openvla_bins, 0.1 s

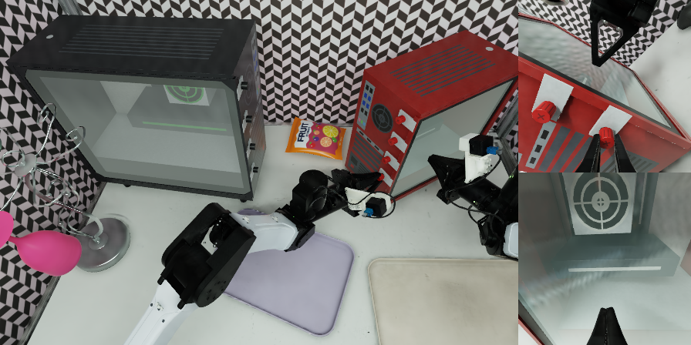R 386 -27 721, -45 -60 66, 88 -39 25, 0. L 266 15 749, 90 -37 21, 28 89 36, 14. Camera 725, -8 -62 -78

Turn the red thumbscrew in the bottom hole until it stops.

128 128 128 128 128 128 0 128 128 128 165 112 137 20
